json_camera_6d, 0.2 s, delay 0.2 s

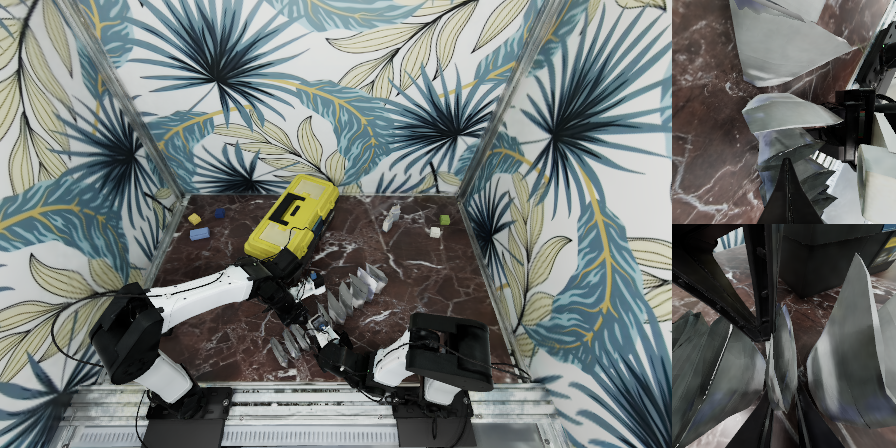R -49 315 843, -54 -20 82, 77 -50 39, 20. L -87 265 811, 46 68 58, 51 33 -80, 0. Camera 894, 0 -62 -78
{"right": {"position": [-0.049, 0.315, 0.843], "rotation": [-0.334, -0.844, -0.420, 0.775, -0.500, 0.387], "gripper": 0.020}, "left": {"position": [-0.087, 0.265, 0.811], "rotation": [0.729, -0.657, 0.192, 0.508, 0.331, -0.795], "gripper": 0.000}}

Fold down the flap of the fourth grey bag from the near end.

{"right": {"position": [-0.050, 0.316, 0.843], "rotation": [-0.336, -0.843, -0.421, 0.775, -0.501, 0.385], "gripper": 0.009}, "left": {"position": [-0.087, 0.265, 0.811], "rotation": [0.729, -0.657, 0.192, 0.508, 0.331, -0.795], "gripper": 0.000}}
